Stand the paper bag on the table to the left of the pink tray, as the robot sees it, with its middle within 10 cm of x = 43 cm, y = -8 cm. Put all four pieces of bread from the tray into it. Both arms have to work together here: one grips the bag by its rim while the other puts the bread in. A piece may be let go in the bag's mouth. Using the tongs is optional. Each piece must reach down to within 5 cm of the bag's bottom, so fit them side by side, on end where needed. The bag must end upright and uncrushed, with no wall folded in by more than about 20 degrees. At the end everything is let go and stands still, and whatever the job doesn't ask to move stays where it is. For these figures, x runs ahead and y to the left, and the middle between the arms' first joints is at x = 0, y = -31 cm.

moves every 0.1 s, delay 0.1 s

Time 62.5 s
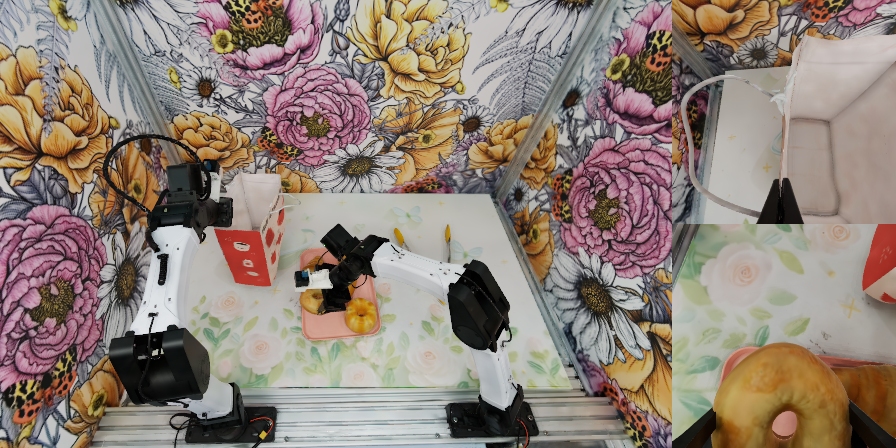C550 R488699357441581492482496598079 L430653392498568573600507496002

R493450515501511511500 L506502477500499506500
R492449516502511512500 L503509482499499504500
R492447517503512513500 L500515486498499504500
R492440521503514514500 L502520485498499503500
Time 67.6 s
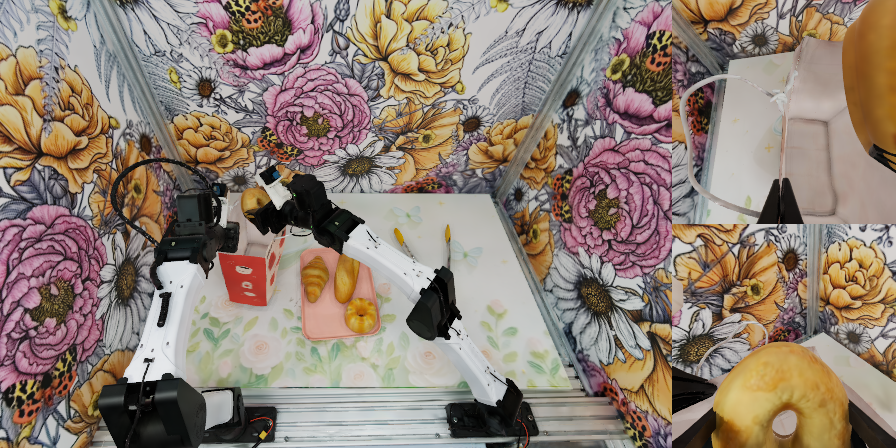C550 R452651395416526548552509585079 L433659382493567573599514496002

R501501500500500499514
R501501500500500499510
hold
hold
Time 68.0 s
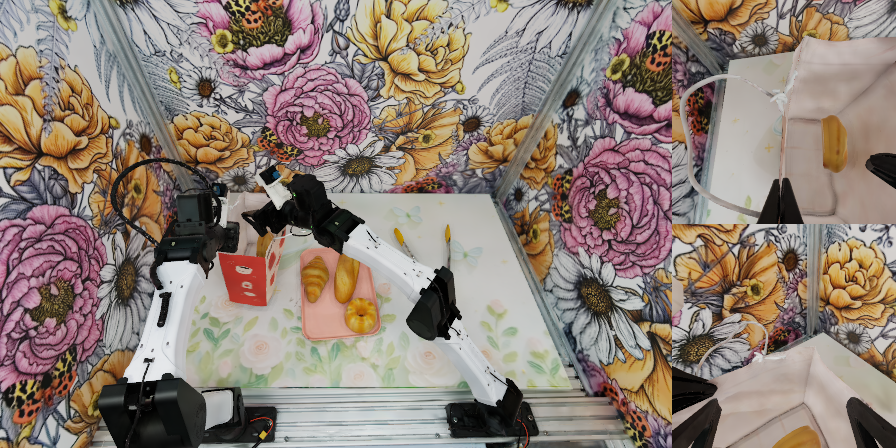C550 R452651395416525548552509585092 L433659382493568573599514496002

hold
R500502500
R500502500
R509501495498500496500
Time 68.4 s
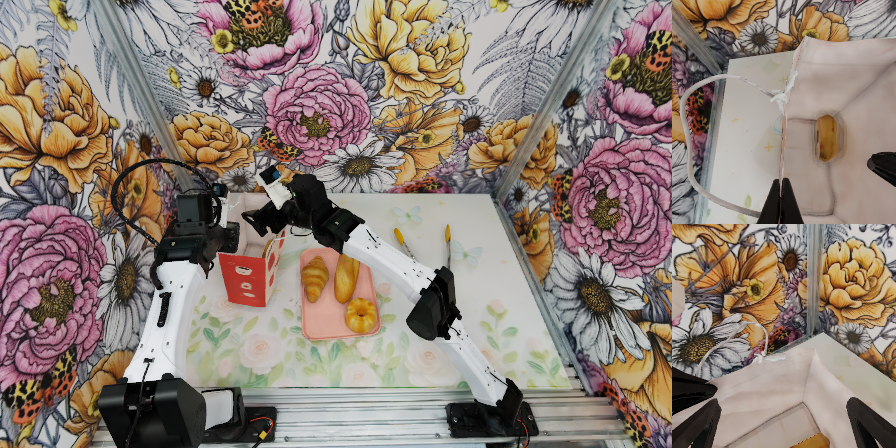C550 R452650395416526548552509585093 L433659382493568573599514496002

R518502490497499492500
R530500483495498487500
R538492477495497485500
R540490477495497486500
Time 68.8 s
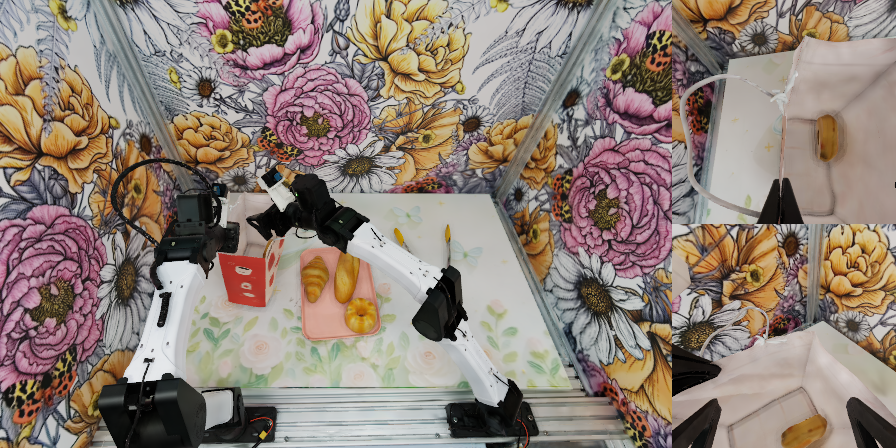C550 R456651392418534547552507585093 L433659382493568573599514496002

R542499476493496483500
R541513475491496480500
R537524475490495479500
R537530474489495479500
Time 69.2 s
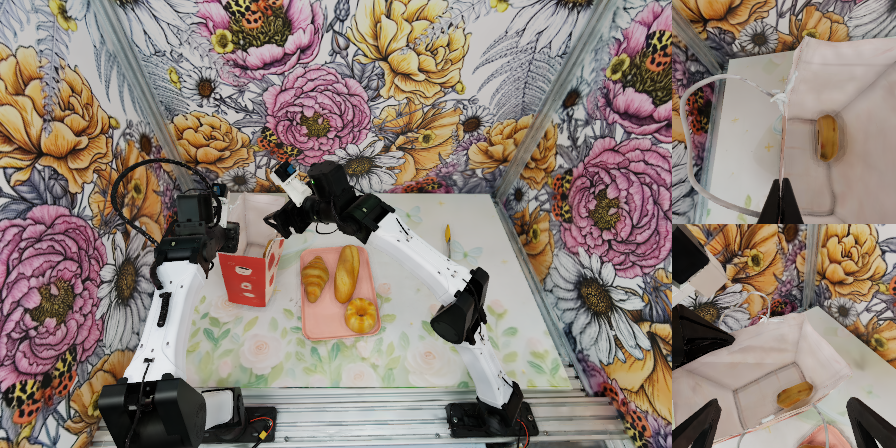C550 R469646386423546544551503586093 L433659382493568573599514496002

R538528472489495479500
R537525474490496481500
R535530474490496481500
R535537474489497480500
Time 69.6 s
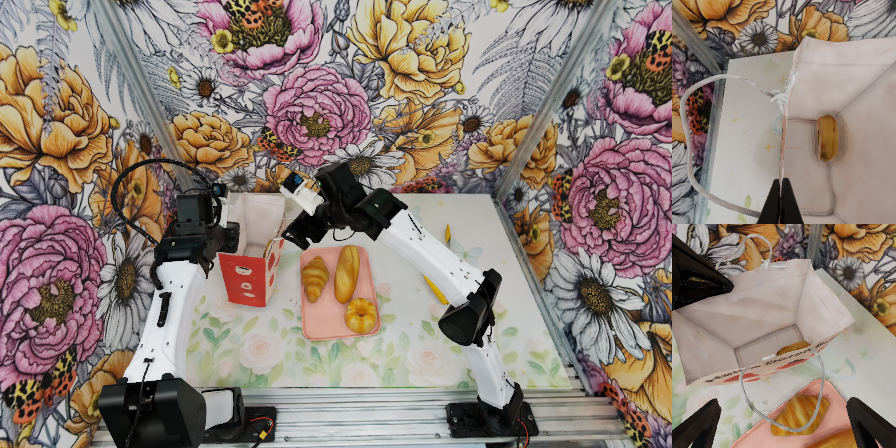C550 R478651380432563538549501587093 L433659382494568573599514496002

R534541476489497480500
R534542477490498480500
R535541477490498479500
R535538478491498480500
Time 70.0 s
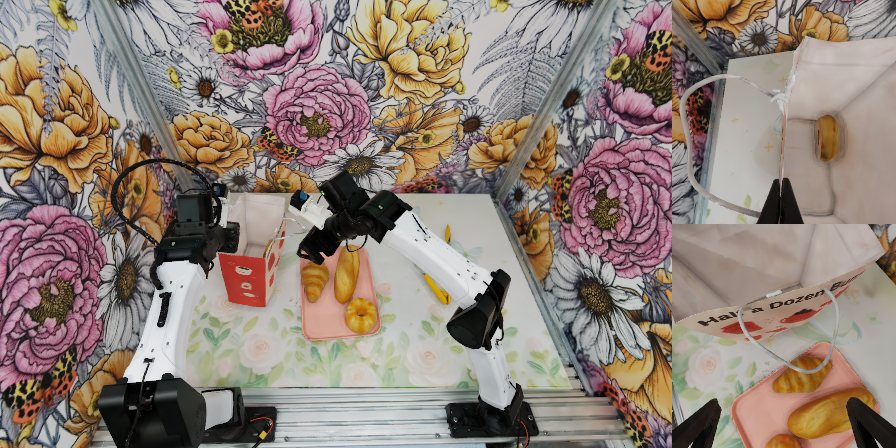C550 R488663372445579528547501588093 L433659382494568573599514496002

R535537477491498480500
R536538476491498480500
R535537476491498480500
R536537476491498480500
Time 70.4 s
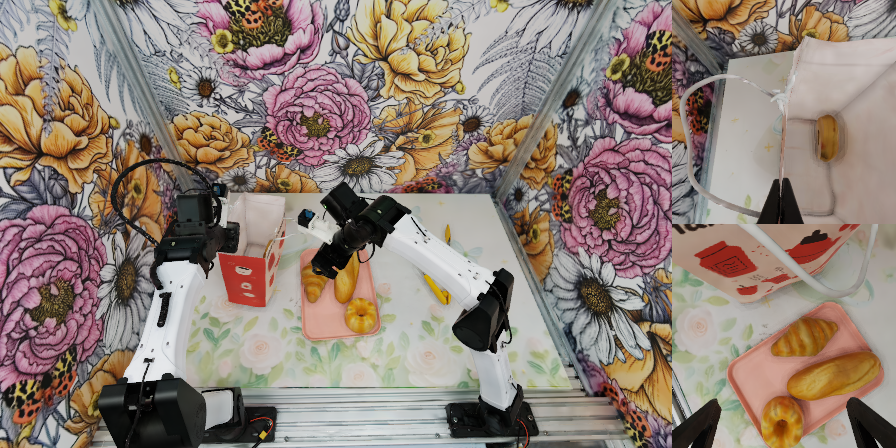C550 R495671368458588522546500589093 L433659382494568573599514496002

R536537476491498480500
R536536476491498480500
R535537476491498480500
R534538475491497479500
